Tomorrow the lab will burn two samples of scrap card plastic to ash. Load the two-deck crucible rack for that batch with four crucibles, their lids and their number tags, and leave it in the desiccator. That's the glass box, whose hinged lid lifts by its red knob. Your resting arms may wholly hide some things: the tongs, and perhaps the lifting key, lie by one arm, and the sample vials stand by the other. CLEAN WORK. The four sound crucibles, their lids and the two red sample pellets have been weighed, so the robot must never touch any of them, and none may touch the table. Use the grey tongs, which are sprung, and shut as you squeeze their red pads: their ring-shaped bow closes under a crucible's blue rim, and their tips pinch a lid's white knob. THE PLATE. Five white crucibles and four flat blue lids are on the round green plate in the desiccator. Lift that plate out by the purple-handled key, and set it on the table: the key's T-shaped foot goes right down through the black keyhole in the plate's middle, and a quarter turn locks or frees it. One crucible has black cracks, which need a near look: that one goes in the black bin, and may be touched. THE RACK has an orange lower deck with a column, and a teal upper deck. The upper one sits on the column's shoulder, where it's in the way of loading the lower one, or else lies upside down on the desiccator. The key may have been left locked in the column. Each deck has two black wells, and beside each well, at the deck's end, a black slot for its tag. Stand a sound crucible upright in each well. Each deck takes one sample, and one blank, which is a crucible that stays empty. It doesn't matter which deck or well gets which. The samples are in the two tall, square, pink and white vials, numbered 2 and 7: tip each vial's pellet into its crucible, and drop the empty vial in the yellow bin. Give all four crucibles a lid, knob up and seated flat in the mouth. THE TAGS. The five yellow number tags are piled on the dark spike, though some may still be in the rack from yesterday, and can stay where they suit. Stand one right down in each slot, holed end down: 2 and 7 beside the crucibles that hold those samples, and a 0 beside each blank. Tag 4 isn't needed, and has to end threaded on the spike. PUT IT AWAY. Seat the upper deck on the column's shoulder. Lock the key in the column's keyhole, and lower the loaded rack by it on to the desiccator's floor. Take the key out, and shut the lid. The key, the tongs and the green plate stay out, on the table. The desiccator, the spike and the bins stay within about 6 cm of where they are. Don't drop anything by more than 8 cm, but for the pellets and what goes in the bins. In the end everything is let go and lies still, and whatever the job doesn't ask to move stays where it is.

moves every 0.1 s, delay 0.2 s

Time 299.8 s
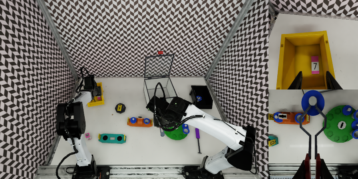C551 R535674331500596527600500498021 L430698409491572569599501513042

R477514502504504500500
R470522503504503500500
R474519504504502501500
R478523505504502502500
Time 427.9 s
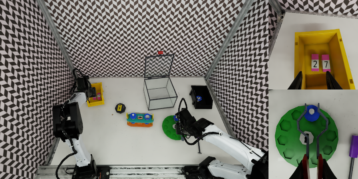C551 R572704336505591541600498492027 L422698407491572569599500513042

R497506501
R498503501
hold
hold
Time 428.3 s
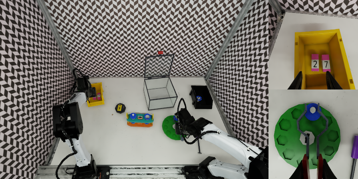C551 R571705336504592538600498493027 L422698407491572569599500513042

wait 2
R501502500
R503505500
R503507500499500500500
R503506499
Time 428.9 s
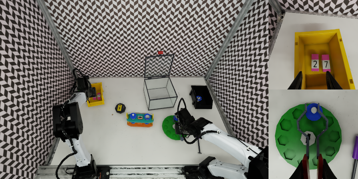C551 R571705336504592538600499493027 L422698407491572569599500513042

R501503500
hold
hold
hold
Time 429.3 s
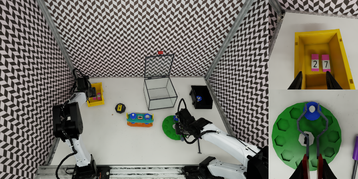C551 R572707336504593538600499493027 L422698407491572569599500513042

hold
R500504499
R500507499
R500508499
R499508500
